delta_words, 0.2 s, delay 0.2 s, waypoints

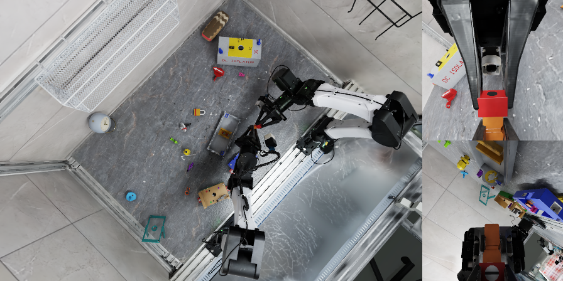R 195 792 127, -69 31 -65, 67 61 -42, 21. L 167 808 106, 29 31 91, 67 61 -42, 15. Camera 928, 0 100 7, 100 0 0

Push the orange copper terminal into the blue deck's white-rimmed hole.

R right 0 tipaway 0 close 21 L right 0 tipaway 0 open 12
